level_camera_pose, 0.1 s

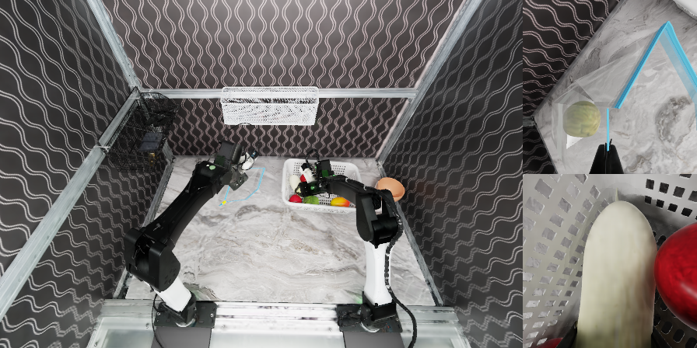R 176 845 598, -46 78 41, 87 30 40, 47. L -102 628 526, 8 74 67, 66 46 -60, 1. Camera 884, -1 77 64, 100 1 0
R544711400454578541587530540047 L475657381508574567566546440001

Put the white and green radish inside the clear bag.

R544710400453578542586530540042 L475657381508574566566546441000
